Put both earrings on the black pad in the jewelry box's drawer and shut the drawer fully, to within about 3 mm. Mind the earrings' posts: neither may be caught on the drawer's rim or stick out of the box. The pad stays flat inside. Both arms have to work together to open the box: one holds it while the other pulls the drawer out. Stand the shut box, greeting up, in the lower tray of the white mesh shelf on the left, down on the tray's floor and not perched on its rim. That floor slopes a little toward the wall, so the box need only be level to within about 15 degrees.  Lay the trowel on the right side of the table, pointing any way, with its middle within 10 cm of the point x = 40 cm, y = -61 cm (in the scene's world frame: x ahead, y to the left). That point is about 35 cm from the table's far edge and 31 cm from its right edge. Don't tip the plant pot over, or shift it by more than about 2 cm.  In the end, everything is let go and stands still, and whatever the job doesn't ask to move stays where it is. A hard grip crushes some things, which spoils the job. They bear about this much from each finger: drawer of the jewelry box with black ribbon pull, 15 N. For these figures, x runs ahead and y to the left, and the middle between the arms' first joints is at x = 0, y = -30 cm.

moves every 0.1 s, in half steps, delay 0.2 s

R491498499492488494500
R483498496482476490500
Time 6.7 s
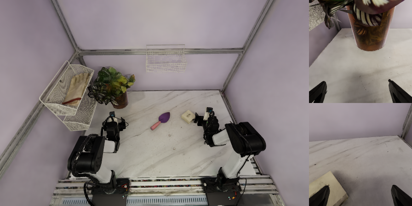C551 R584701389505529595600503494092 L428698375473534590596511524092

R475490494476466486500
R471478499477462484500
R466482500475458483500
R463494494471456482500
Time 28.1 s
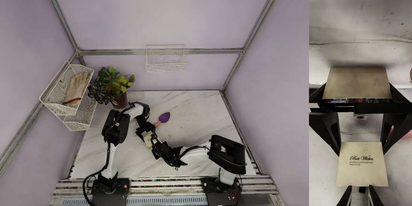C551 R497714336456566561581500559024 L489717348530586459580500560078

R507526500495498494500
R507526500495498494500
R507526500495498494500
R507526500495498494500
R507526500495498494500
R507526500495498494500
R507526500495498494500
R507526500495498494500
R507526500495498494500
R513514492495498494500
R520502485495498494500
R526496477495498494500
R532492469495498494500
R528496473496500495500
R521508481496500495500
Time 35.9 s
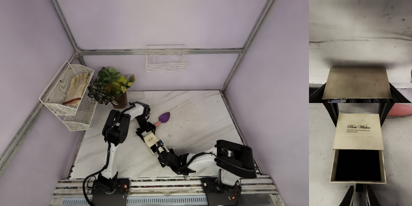C551 R506718325457569559580499559023 L489717348530586458581501559078

R510460497499506502500
R524428487493510500500
R535426495485520497500
R543444508478528490500
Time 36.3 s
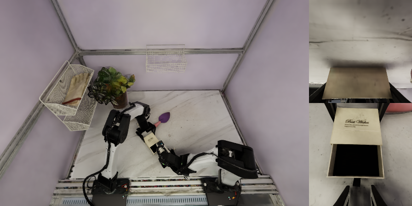C551 R508719325459570558581498559029 L489717348530586458581501559078

R555480516469532481500
R569502517464534475500
R573500514463534476500
R567490513463534479500
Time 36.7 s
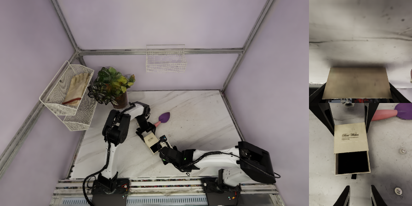C551 R512706325466576556587503549029 L489717348530586458581501559078

R562484512464534482500
R561486511463534484500
R547494503470524487500
R538516498478514487500
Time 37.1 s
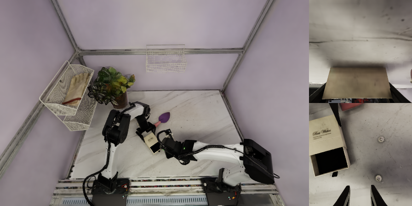C551 R521704329482586547595502532029 L489717348530586458581500559078

R531530495484508489500
R524536500489506492500
R524538504490506493500
R522540503491506491500
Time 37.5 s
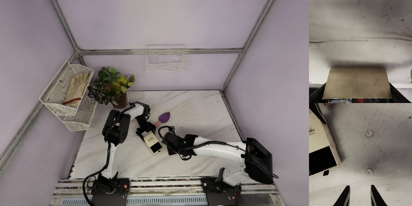C551 R526704329488591540597502525029 L489717348530586458581500559078

R515534506492504494500
R511532505493504495500
R513530506495504497500
R511530505495502497500
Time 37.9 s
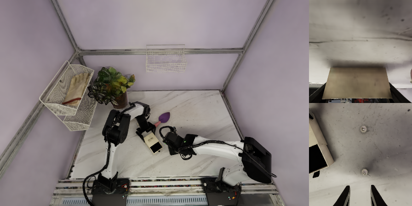C551 R528707330491592538598500522029 L489717348530586458581500559078

R509526504495502497500
R507520505496502495500
R505518503
R505516503
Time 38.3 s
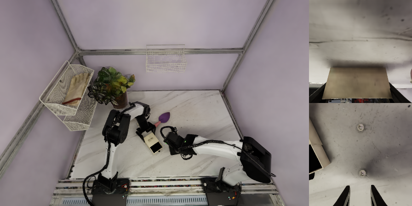C551 R529709330492593537598501521029 L489717348530586458581500559078

R505514503
R505514503
R504512505
R502506504
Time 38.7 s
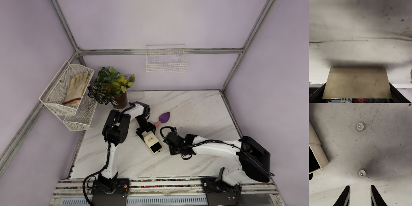C551 R530710330493593536598500521029 L489717348530586458581500559078

hold
hold
hold
R499502502500482500500
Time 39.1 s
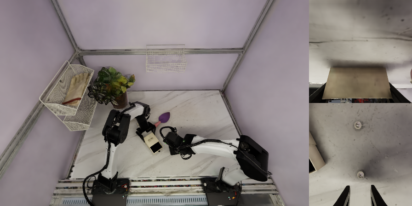C551 R530711330494593536598499520029 L489717348530586458581500559078

R499508504500468500500
R499512504500454500500
R499510502500448500500
R492504501502442504500
R486500502503440507500
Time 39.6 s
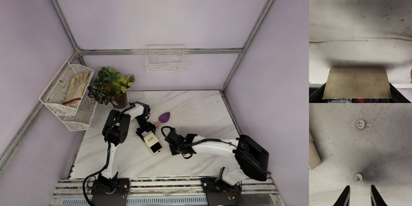C551 R531714331491594533595497532029 L489717348530586458581500559078

R485504504503444507500
R483508503503450507500
R484508501503458507500
R486510500504470505500
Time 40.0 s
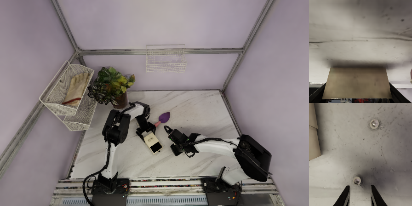C551 R532716332484594529586498552029 L489717348530586458581500559078

R487512498502480504500
R488516499500488503500
R491520499500492503500
R494520498
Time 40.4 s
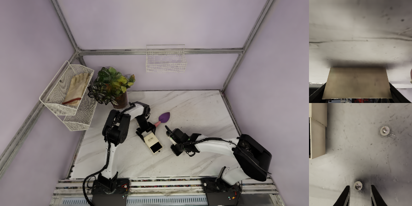C551 R530718333478594528577499564029 L489717348530586458581500559078

R497514498
R497506498
R497504498
R498504496
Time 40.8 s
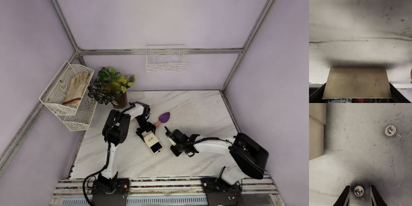C551 R530720333478593528576499566029 L489717348530586458581500559078

R499504494
R501504496
R501504496
hold
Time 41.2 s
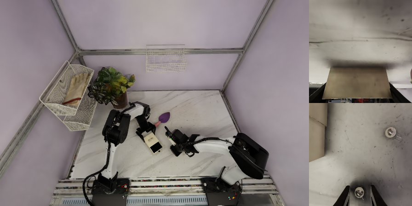C551 R529720333477593528575499566029 L489717348530586458581500559078

hold
hold
hold
R500500500500502500478
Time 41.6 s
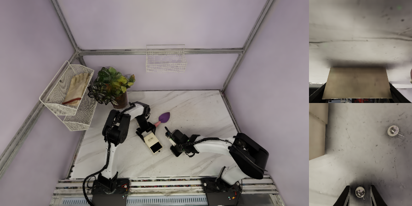C551 R529721333476593527575500567029 L489717348530586458581500559078

R500498500500502500478
R500498500498502499490
hold
hold
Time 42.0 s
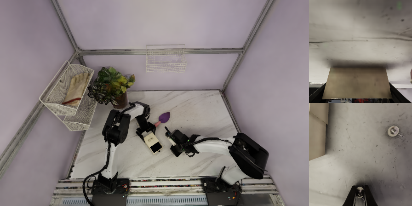C551 R529721333476593527575500567012 L489717348530586458581500559078

hold
R500454500500500500504
R500412500
R471390504
R442384506
R428430501
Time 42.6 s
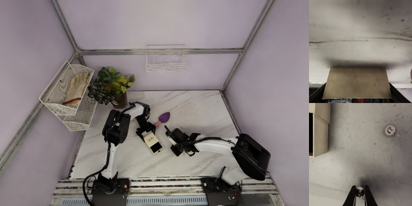C551 R529715333477594526575499567012 L489717348530586458581500559078

R425476492496498495500
R432508492495500489500
R431516498497502490500
R426506504
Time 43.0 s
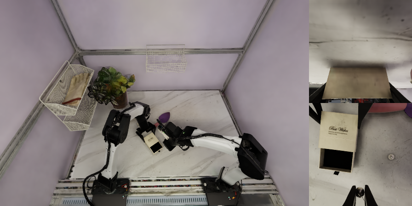C551 R516703334473593526573502568012 L489717348530586458581500559078

R428502508
R452514506
R475526504
R488530504
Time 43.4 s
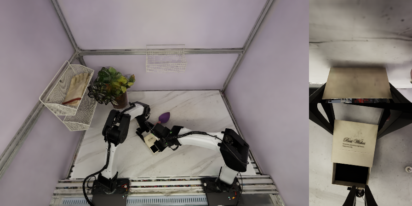C551 R504706334476594524573501569012 L489717348530586458581500559078

R489522505506502502500
R492522501
R494524501
R494524501
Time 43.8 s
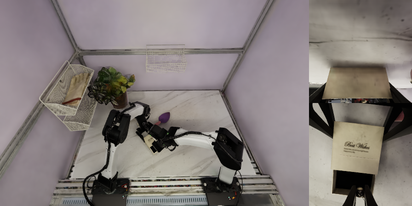C551 R503710335476594524573501568012 L489717348530586458581500559078

R497526500
R497524500
R497524500
R496520499
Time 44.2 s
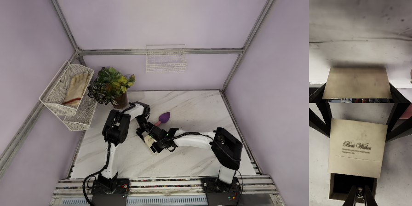C551 R502713335476594525573501568012 L489717348530586458581500559078

R497514500
R497508500
R498506499
R498508499
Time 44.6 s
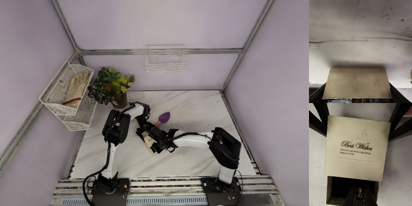C551 R502715335476594525573501568012 L489717348530586458581500559078

R498508499
R500506497
R500504500
hold
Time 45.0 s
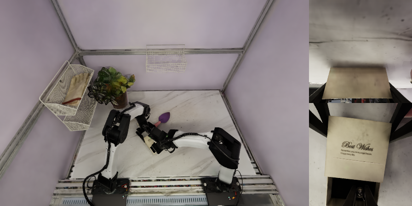C551 R502715335476594526573500568012 L489717348530586458581500559078

hold
hold
hold
hold
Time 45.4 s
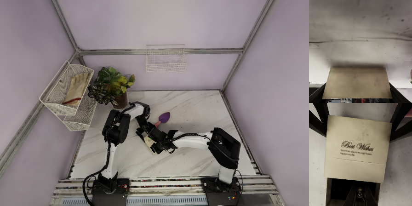C551 R502715335476593527574499568012 L489717348530586458581500559078

R500500500500500500514
R500500500500500500507
R505456503500496500500
R508414506500492500500
R523410523499478502500
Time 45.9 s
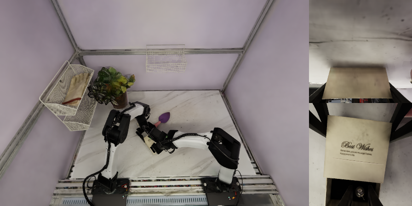C551 R502716335476593527574499568020 L489717348530586458581500559078

R533410540501462506500
R550436550501452506500
R554460545500444503500
R549472534498436503500
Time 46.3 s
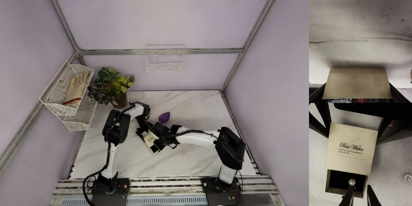C551 R506708339476594525568499573019 L489717348530586458581500559078

R548476529498432503500
R548476529498430506500
R544474528500432507500
R524472514500446507500
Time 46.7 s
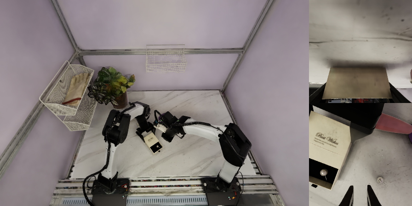C551 R516707348472595517550499587019 L489717348530586458581500559078

R510484510499458509500
R504498505499470509500
R504510505497476508500
R507512507497482508500
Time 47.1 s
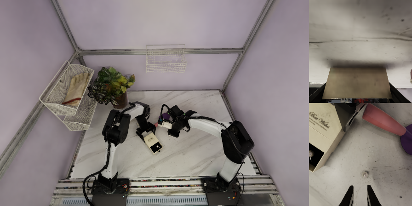C551 R522706353469594511531499595019 L489717348530586458581500559078

R505512506497486508500
R503512502497488508500
R503512500495488507500
R504512501495490507500
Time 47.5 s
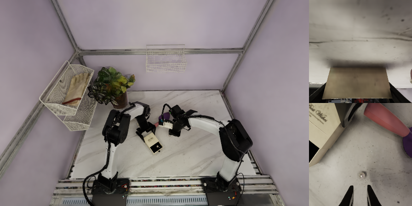C551 R524709355468594510525499597019 L489717348530586458581500559078

R503510502495490507500
R503508500495492507500
R500504497495492507500
R499500494495492507500
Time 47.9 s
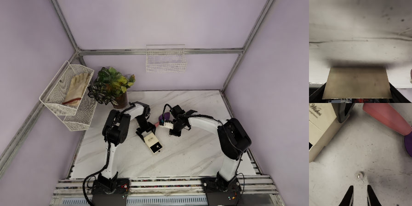C551 R525711356468594509523499597019 L489717348530586458581500559078

R497498493495494507500
R497496493495494507500
R497498493495494507500
R497496493495494507500
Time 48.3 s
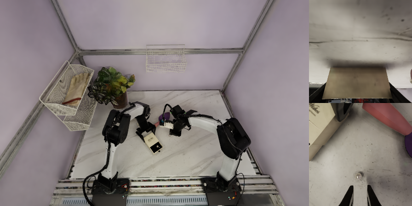C551 R525712356467594508522499598019 L489717348530586458581500559078

R499498492497496505500
R497498493
R499498494
hold
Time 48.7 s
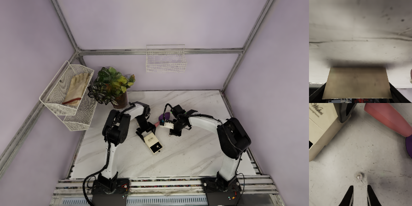C551 R525711356465594507520501598019 L489717348530586458581500559078

hold
hold
hold
R500506500500484500511
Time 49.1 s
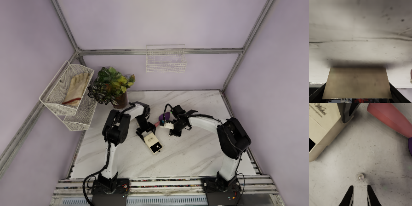C551 R525711355465593506519501598019 L489717348530586458581500559078

R500516500500468500511
R497528500500460500506
R492530504500462500500
R489524505502466501500
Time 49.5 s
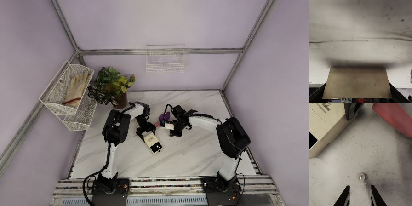C551 R525712355464593504514501599029 L489717348530586458581500559078

R489512505503476502500
R490508508503484502500
R490508508502492501500
R490514508
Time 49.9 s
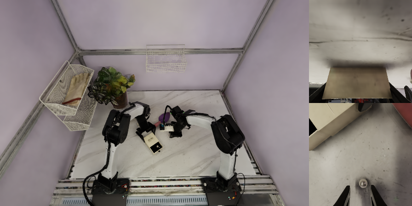C551 R525718354465594497497502600029 L489717348530586458581500559078

R489516509
R487516508
R489510509
R490506508
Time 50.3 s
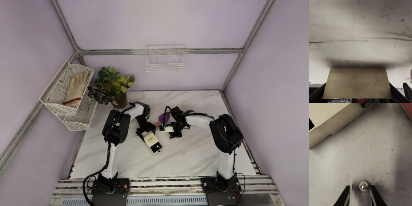C551 R525720354465594496495503600029 L489717348530586458581500559078

R492506504
R492506504
R493506503
R493506503
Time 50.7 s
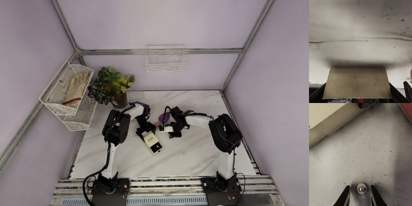C551 R524720355465594496495502600029 L489717348530586458581500559078

R495504504
R495500504
R495496504
R495496504
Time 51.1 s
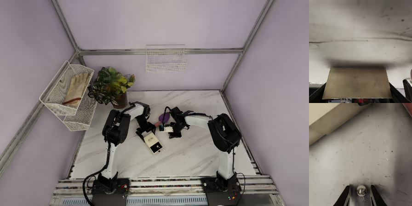C551 R524721355465594496495502600029 L489717348530586458581500559078

R498496503
hold
hold
hold
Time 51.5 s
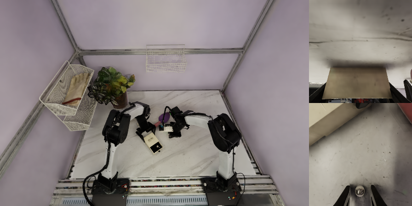C551 R524721355465593496495502600029 L489717348530586458581500559078

R500500500500500500478
R500498500500500500478
R500498500500500500490
hold
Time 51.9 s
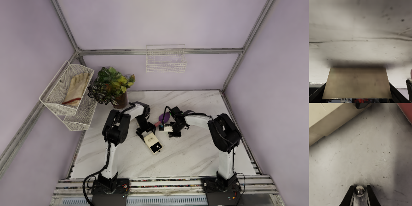C551 R524721355464593496495502600015 L489717348530586458581500559078

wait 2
R501452498500500500504
R501404498
R486390485502514501500
R472388466502528501500
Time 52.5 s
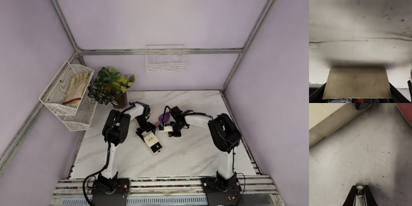C551 R524719356465594496495503600012 L489717348530586458581500559078

R461426444500542500500
R456462440498552496500
R460490445496560495500
R464500453499566494500
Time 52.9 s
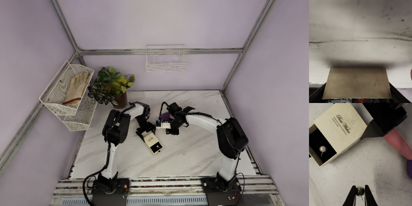C551 R517704351462592500504501600012 L489717348530586458581500559078

R463494462504570498500
R457486467507572500500
R456480472510572502500
R455482473510572502500
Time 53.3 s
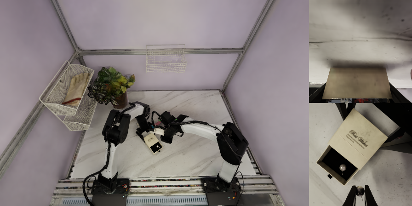C551 R509706340467594505528504596012 L489717348530586458581500559078

R457486475510572502500
R456490476510572502500
R467490494510558502500
R483512507509546501500
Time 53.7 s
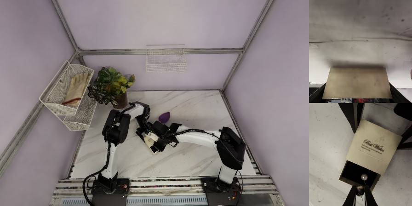C551 R502706332471595513550503586012 L489717348530586458581500559078

R497530515508534499500
R500538514510526500500
R499534512510520500500
R501530508510514500500
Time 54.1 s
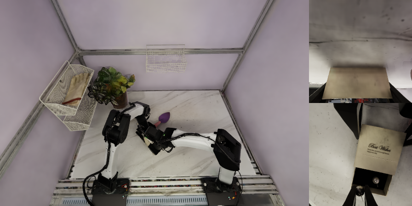C551 R496707329474594520568503573012 L489717348530586458581500559078

R502526511510510500500
R504526512510508500500
R506528512508506499500
R508528510510506497500
